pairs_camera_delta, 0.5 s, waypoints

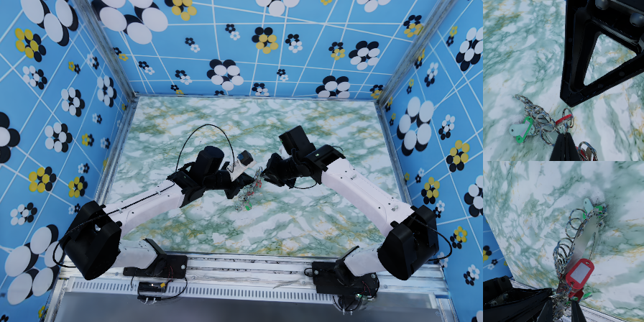R 76 49 831, -55 25 79, 75 57 34, 15. L 28 63 842, 82 6 57, 35 73 -59, 1. Camera 918, -1 -50 -87

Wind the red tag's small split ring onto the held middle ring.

R: position x=-1 y=+1 z=+6 rotation rx=-24.2 ry=+4.4 rz=+12.3 grip=-1 | L: position x=+0 y=+0 z=+0 rotation rx=+0.0 ry=-0.1 rz=+0.0 grip=-1
